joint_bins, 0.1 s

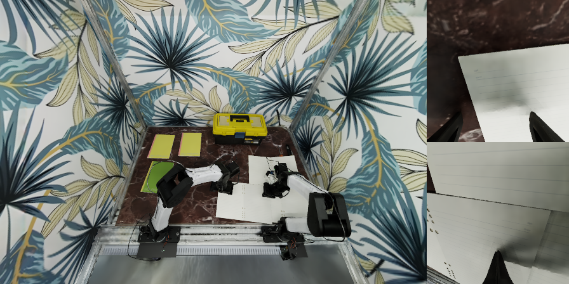R joints -1 77 35 -46 -20 5, 192 -247 18, 2 36 -93, -9 -93 -36, 0. L joints -55 115 79 -50 3 -43, 213 -12 17, -1 -9 -100, -22 -97 9, 78. Camera -137 46 906, 63 -1 -78, 0 -100 1

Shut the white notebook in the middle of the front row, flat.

128 129 126 129 130 128 1 127 129 130 129 129 128 212
